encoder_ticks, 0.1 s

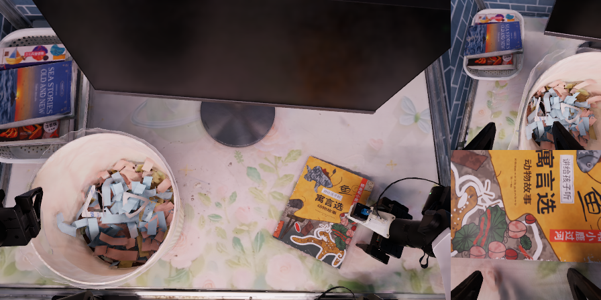R joints -30 84 39 -50 -23 -96, 197 -338 27, 13 38 -91, 91 -41 -4, 89. L joints 17 60 88 -78 11 9, 228 341 335, 65 0 -76, 5 -100 4, 59. Camera 154 -1 938, 25 1 -97, 1 -100 0
1705,3000,2489,1485,1784,954,89,2244,2731,3044,1160,2174,2152,59

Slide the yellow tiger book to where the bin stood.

1803,3036,2509,1540,1780,1004,89,2281,2698,3102,1153,2230,2161,60
